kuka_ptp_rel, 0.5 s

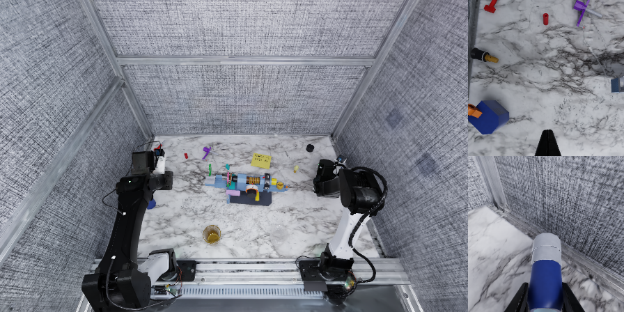R joints -7 116 46 44 40 17, 442 -466 65, 61 -72 -32, -76 -65 1, 29. L joints 7 63 62 -52 4 6, 288 328 216, 60 0 -80, -1 -100 0, 0. Camera -132 55 878, 63 0 -78, 0 -100 0

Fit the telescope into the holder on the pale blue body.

R: PTP_REL {A1 0.06, A2 0.09, A3 -0.14, A4 0.39, A5 -0.19, A6 -0.23}
R: GRIP(16.5)
